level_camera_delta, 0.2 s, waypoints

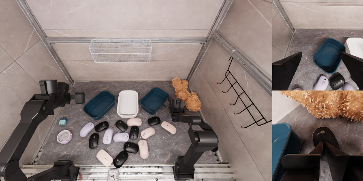R 308 762 477, 30 64 71, 75 30 -58, 6. L -364 520 401, 0 65 76, 100 -1 0, 86. Camera 803, 0 76 65, 100 0 0

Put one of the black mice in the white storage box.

R497504487498500501501 L500500500500500500500
